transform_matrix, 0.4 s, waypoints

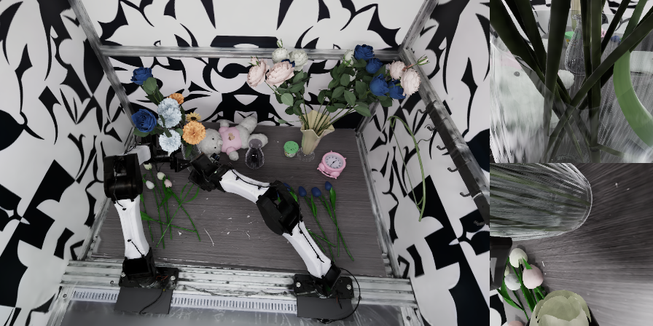R 375 190 74, 38 53 -76, -20 -75 -63, 24. L 479 222 97, 23 -95 -21, -97 -25 7, 81. Camera -164 -40 997, 56 3 -83, 5 -100 0
right matrix: 0.904 -0.196 0.380 0.375 -0.387 -0.754 0.531 0.190 0.182 -0.627 -0.757 0.074; gripper: 0.024
left matrix: 0.114 -0.967 0.228 0.479 -0.186 -0.246 -0.951 0.222 0.976 0.066 -0.208 0.097; gripper: 0.081

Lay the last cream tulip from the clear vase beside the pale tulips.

right matrix: 0.906 -0.224 0.358 0.370 -0.393 -0.759 0.520 0.188 0.155 -0.612 -0.776 0.027; gripper: 0.038
left matrix: 0.125 -0.965 0.231 0.480 -0.199 -0.253 -0.947 0.224 0.972 0.073 -0.223 0.095; gripper: 0.070
